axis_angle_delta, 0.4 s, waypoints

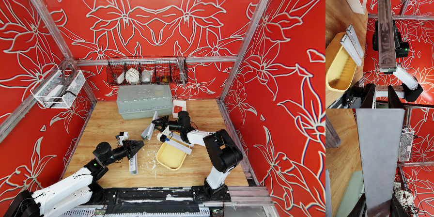R 331 -8 209, 21 98 -7, 13 5 99, 32. L 203 59 212, 44 -89 -9, 8 -6 100, 16. Camera -134 -63 859, 67 0 -74, -3 -100 -3

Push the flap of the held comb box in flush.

right position: -0.3 0.2 1.9; rotation: 0.34 -0.87 0.34 7.0; gripper: 2.5
left position: -0.2 -0.3 2.4; rotation: -0.64 -0.75 -0.19 5.2; gripper: 1.5
